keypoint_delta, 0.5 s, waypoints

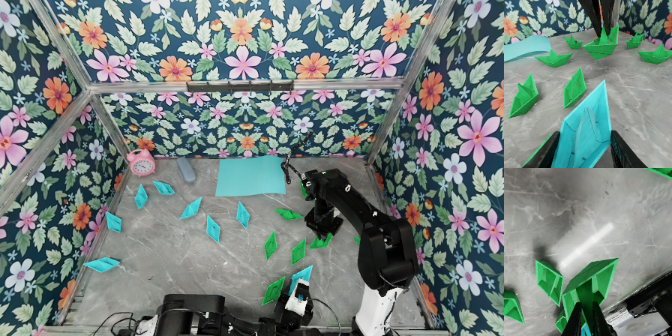R 207 788 366, 10 97 -22, 76 -21 -61, 9. L 118 838 228, 34 29 90, 93 8 -37, 49. Camera 910, -2 76 65, 100 3 0

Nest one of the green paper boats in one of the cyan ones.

R451496456501500498494502503 L519536495520493485533504493
